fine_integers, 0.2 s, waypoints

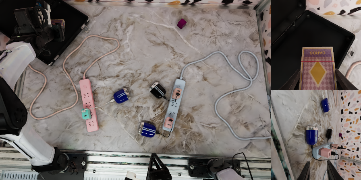R 36 -55 107, 82 17 -55, 57 -8 82, 29. L 553 378 94, 69 3 -72, 5 -100 0, 56. Camera 132 8 769, 23 2 -97, 4 -100 -1
3558,-5509,10723,16791,16869,10726,2870,55317,37764,9382,-28993,-703,-11577,5646

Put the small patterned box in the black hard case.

3561,-5497,10736,16805,16858,10721,2756,56423,43607,8308,-28777,804,-13042,3985
